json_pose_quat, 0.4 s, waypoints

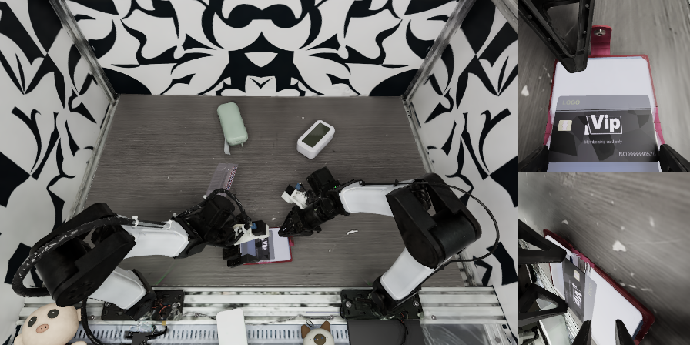R 188 -65 27, -23 71 -66, 17 -64 -75, 18. L 157 22 23, 4 -73 -68, -100 -6 1, 85. Camera -93 18 839, 51 -1 -86, 0 -100 1
{"right": {"position": [0.188, -0.065, 0.027], "rotation": [0.405, -0.903, -0.124, 0.069], "gripper": 0.018}, "left": {"position": [0.157, 0.022, 0.023], "rotation": [0.278, 0.669, -0.627, 0.287], "gripper": 0.085}}

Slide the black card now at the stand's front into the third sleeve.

{"right": {"position": [0.182, -0.076, 0.006], "rotation": [0.364, -0.921, -0.116, 0.074]}, "left": {"position": [0.159, 0.005, 0.023], "rotation": [0.288, 0.665, -0.620, 0.302], "gripper": 0.080}}
